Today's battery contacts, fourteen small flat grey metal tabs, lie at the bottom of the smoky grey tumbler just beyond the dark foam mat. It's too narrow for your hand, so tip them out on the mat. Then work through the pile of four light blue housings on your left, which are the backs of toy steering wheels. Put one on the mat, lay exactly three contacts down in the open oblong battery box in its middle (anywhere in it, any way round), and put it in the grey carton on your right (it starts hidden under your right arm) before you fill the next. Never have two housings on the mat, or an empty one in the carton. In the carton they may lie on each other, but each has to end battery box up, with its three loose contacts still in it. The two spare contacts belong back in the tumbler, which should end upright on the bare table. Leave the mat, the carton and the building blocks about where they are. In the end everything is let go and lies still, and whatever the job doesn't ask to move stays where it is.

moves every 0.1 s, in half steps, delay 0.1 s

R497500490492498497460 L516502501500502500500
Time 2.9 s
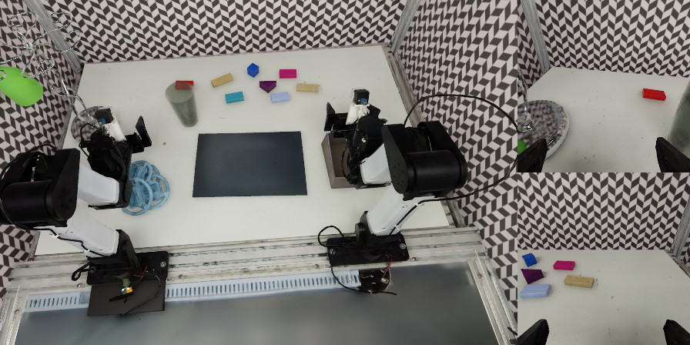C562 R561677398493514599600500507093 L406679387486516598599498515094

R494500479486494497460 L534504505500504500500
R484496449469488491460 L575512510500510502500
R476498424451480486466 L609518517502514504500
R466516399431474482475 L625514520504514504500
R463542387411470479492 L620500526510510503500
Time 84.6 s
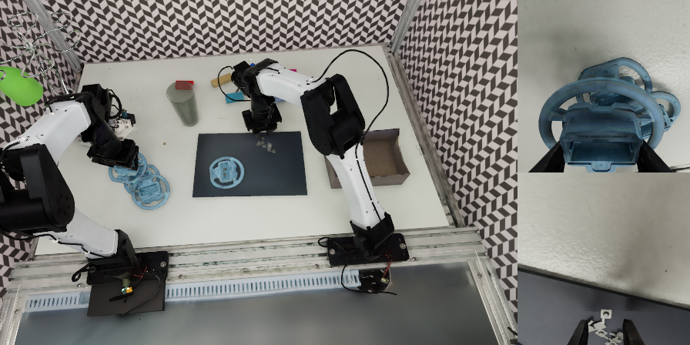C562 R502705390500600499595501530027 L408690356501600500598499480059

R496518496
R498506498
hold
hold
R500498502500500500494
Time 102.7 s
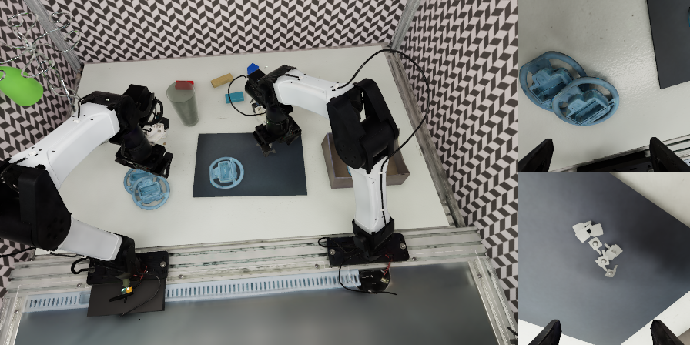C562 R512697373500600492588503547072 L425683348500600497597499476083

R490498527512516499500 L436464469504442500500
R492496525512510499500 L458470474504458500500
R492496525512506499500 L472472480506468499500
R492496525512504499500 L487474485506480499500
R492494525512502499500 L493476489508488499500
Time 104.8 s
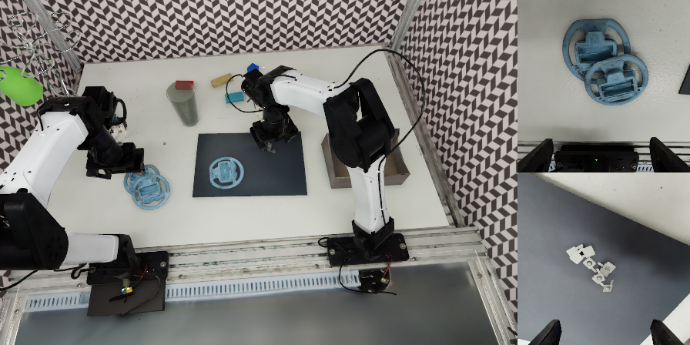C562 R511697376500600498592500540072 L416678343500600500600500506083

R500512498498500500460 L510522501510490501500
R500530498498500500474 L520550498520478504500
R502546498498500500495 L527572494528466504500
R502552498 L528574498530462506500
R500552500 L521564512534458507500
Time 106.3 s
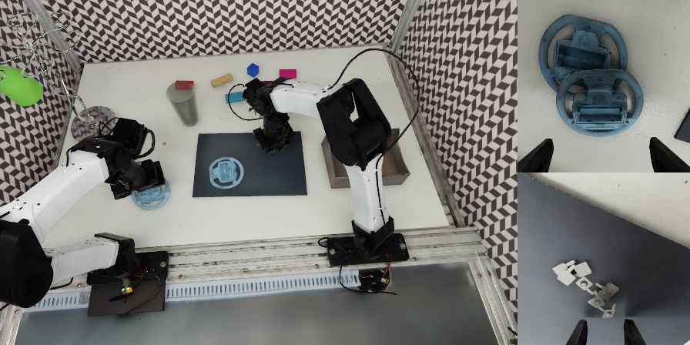C562 R511705376500600499592501540028 L423693342494598520595499532083

R502516496
R502514496
R502510498
R500504498
hold
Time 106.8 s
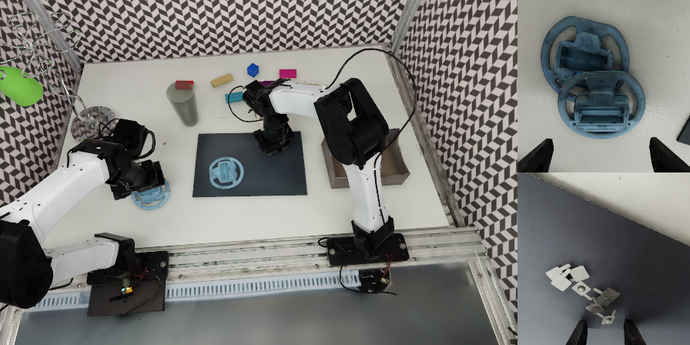C562 R511707376501600498592500540028 L423693342493598521595500532083

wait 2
R502500500500500500494 L500506500
R502498500500500500494 L500512502
R502498500500500500488 L498524506
R500498500500500500488 L497534510
R500496500500500500489 L497540512
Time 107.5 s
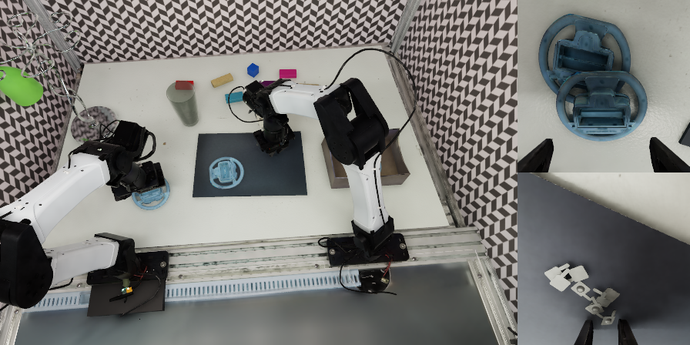C562 R511707376501600498592500540016 L423695342493598521595500532083

R500494502500500500492 L497540516
R500484502500500500494 L497532518
R500476500500500500494 L499526518
R500446500500500500495 L499520514
R498418502502500500504 L499516510
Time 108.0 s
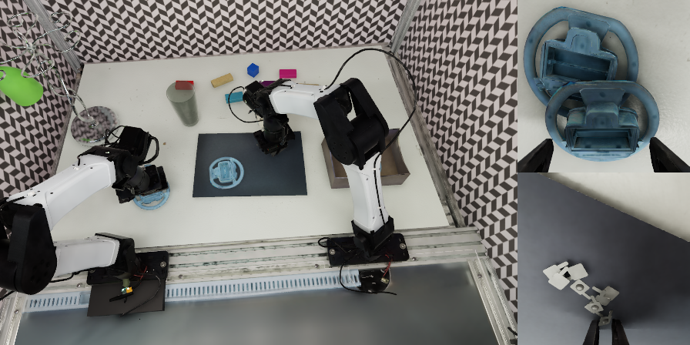C562 R511707375502600497592500540009 L422702343493598520595500532083

R470408494 L499510508
R450412480 L500506506
R407434454 L500506504
R375454433 L498506502
R358474426 L498506500
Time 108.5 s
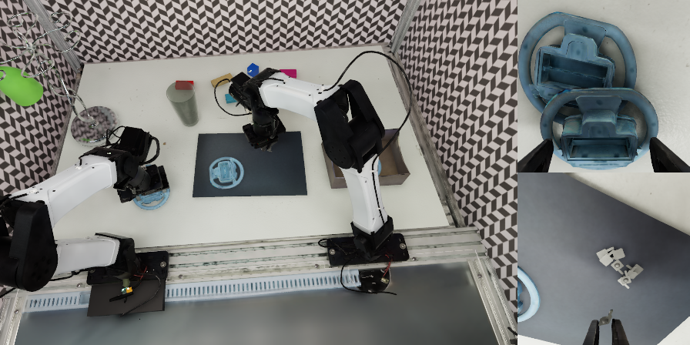C562 R501696373500600498591500543009 L422703345493597521595500532083

R358496424498508498500
R393520439496512496500
R422532453496512496500
R464530477496512496500
R485524493498510498500
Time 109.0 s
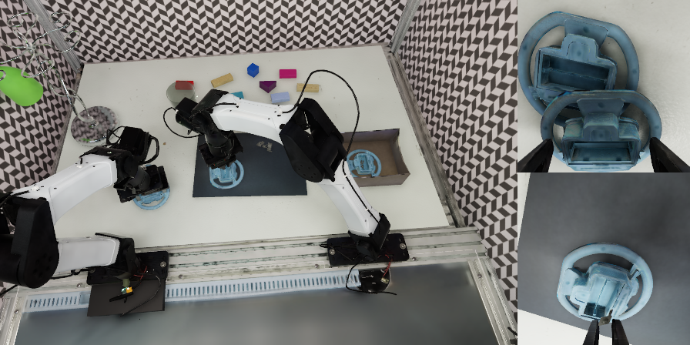C562 R475698359500600498589500545009 L422704345493598520595500531083

R496508504500508500500
R496498504502506502500
R496498504
R496498504
R498498504
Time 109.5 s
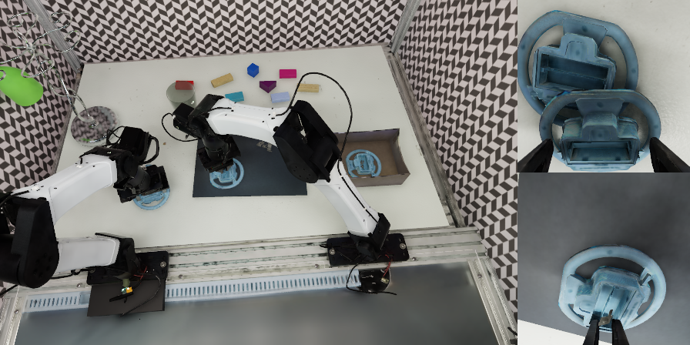C562 R475701359501600498591500542009 L422704345494598520595500531083

R498498504
R498498504
hold
hold
hold
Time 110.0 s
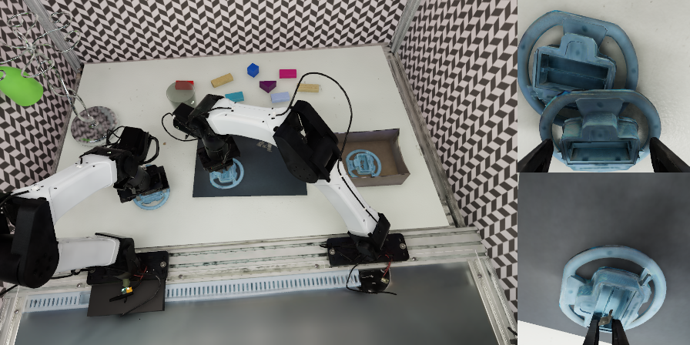C562 R474701359501600498591500541009 L422704345494598520595500531083

R498498502502500500514 L500500500498500500494
R498498502502500500511 L500500500498500500494
R498486502502500500507 L500498500500500500488
R500474502 L502496502500500498488
R518466524500494500500 L502496502500500498488
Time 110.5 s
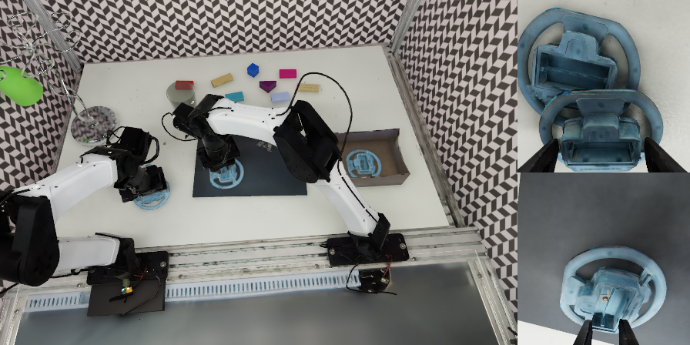C562 R474700359501600498591500541020 L422704344494598519595500532071

R539464541500488498500 L502496502500500500488
R574478578500478498500 L500494502502500500488
R598488604500470498500 L500494502502500500488
R608494619500462498500 L502486500502500500494
R611498618500456500500 L502478498502500500494
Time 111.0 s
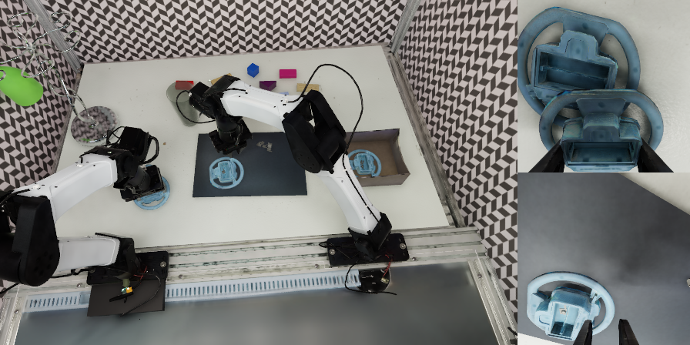C562 R484698374501600498589500545020 L422704344494598519595500532059

R579516585500456500500 L504456496502500500494
R550534556500460500500 L504436494502500500504
R514544523500468500500 L502436496494500498500
R496548502498476500500 L499446492484500495500
R497540494498486500500 L495472492471500492500
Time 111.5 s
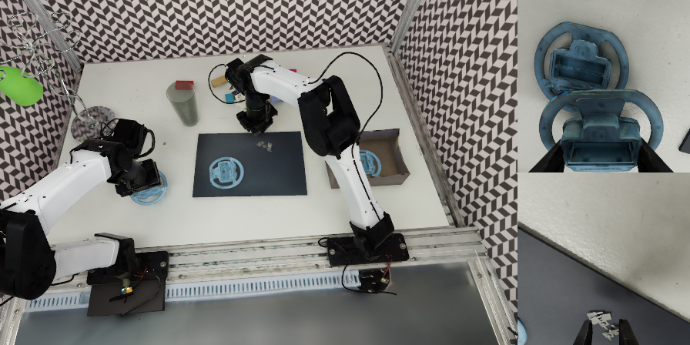C562 R499702390500600498582501558020 L423695345495598520595498531059

R497532494498490500500 L491492491461502491500
R497522494498492500500 L493502489465504491500
R497516494498494500500 L499502490473506492500
R499512490498494498500 L503498488485506493500
R499512490498494498500 L503498492490504495500
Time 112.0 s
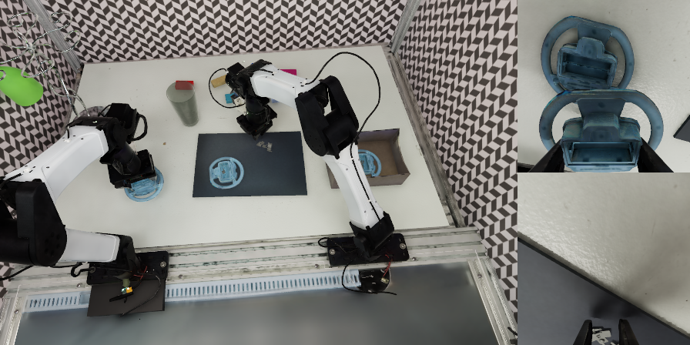C562 R499705391500600499580501560020 L421692345499600503595499532059

R501512488496494498500 L502500494494502498500
R501512488496494498500 L502500496
R499510490496496498500
R499506492
R499504494
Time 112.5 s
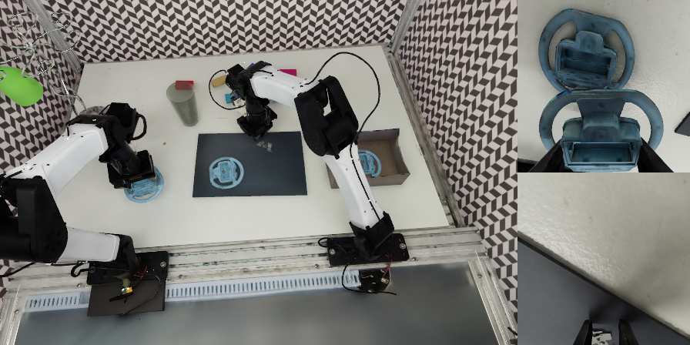C562 R499706390501600498579501562020 L421692345500600501595499531059

hold
hold
hold
R504498494500500500486
R509498491500500500486
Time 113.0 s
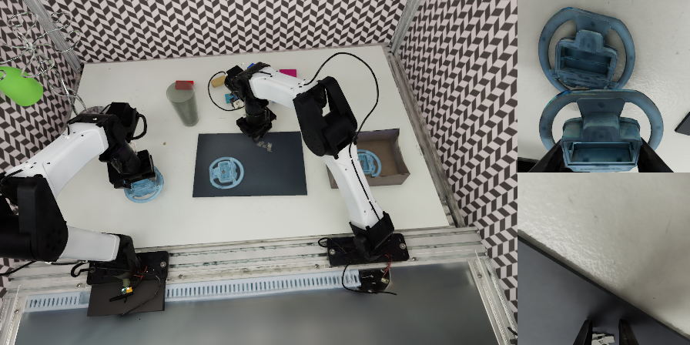C562 R499707389501600498578501562016 L421692344500600500595500531059

R516498481500500500494
R522496474
R531496462
R536496455
R538494453
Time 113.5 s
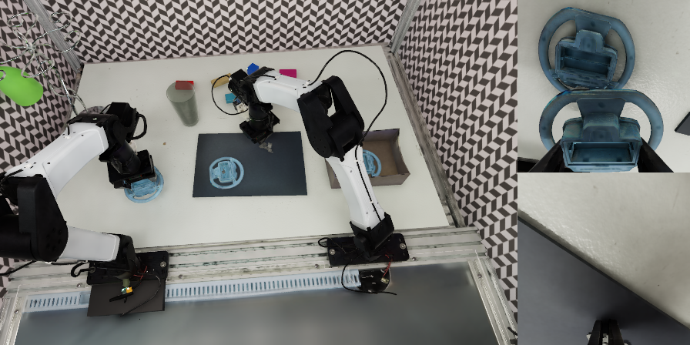C562 R501707386500600499578501562003 L421692345500600500595500531059

R536494455
R536494455
R536494457
R536494455
R536492457
